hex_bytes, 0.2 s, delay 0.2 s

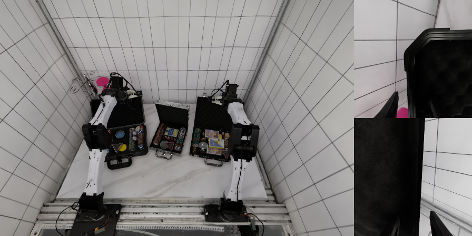R 300 693 748, 14 63 76, 12 -78 62, 40. L -335 699 812, 6 67 74, 12 73 -68, 40. Camera 881, -1 76 66, 100 1 0

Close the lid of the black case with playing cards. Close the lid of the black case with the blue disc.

800800800800800800C747E8800803800800800C57
